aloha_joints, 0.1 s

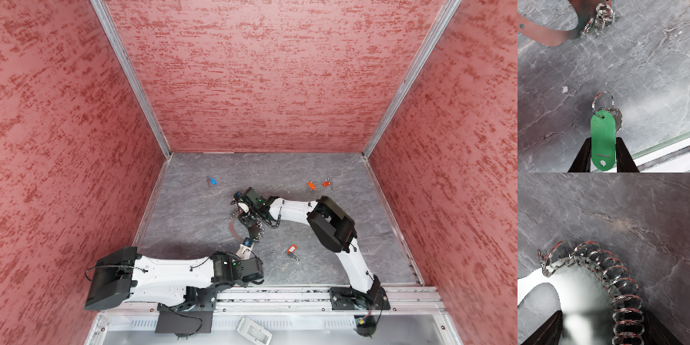R joints 51 128 88 -19 0 4, 334 108 14, 33 38 -86, 74 -67 -1, 68. L joints -78 66 31 -42 -20 -53, 96 119 57, 38 -14 -91, -40 -92 -2, 20. Camera -121 66 883, 63 -1 -77, -1 -100 1
[-1.364, 1.154, 0.547, -0.725, -0.352, -0.923, 0.22, 0.897, 2.237, 1.534, -0.327, 0.005, 0.063, 0.74]

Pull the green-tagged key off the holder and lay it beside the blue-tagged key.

[-1.377, 1.116, 0.593, -0.783, -0.388, -0.946, 0.00, 0.894, 2.241, 1.528, -0.337, 0.015, 0.073, 0.30]
